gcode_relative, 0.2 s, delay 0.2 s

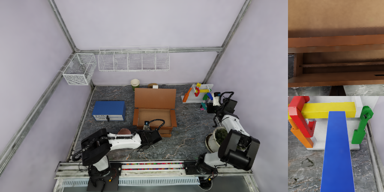R 386 -433 160, 82 4 -57, 2 -100 -4, 12. L 196 40 46, 54 -4 -84, -9 -100 -1, 0. Camera -115 52 888, 63 0 -77, -1 -100 -1

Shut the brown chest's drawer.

T1 G91 G1 X-0.2 Y0.8 Z-1.1 A0.4 B0.0 C0.0 S0.0
T2 G91 G1 X6.0 Y0.3 Z-0.1 A0.0 B-0.1 C0.3 S0.0
